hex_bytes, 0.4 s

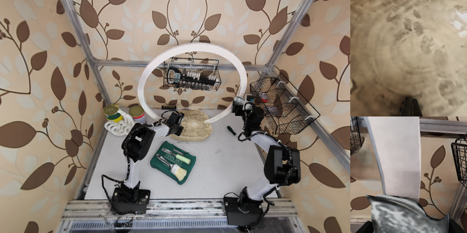R 441 611 668, 0 2 100, 100 -6 1, 77. L 59 835 612, 35 76 55, 84 0 -54, 0. Camera 909, 3 75 66, 100 -4 0

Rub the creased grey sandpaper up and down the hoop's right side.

4FA6A38EC757A90B8636A800800800815811809FFD
